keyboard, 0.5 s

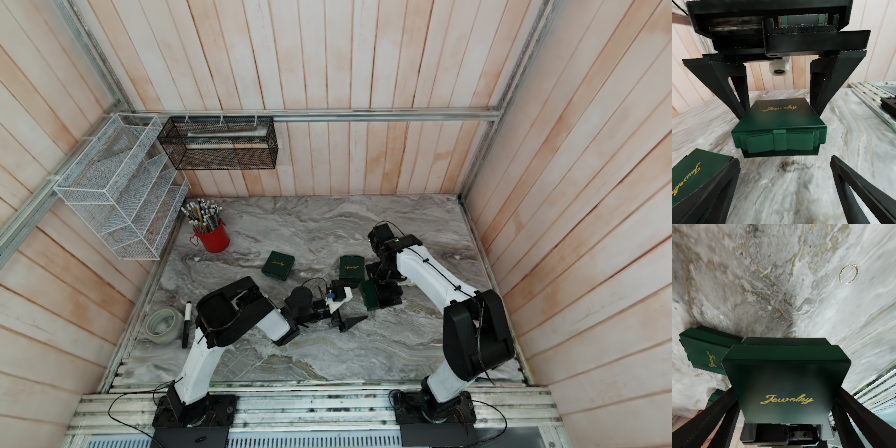R 112 812 396, -15 99 4, 25 7 -96, 84. L 57 840 380, 96 10 25, 24 10 -97, 93. Camera 913, -1 78 63, 100 1 0

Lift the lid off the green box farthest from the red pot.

R> r1 w1 x3 L> d16 f3 w5
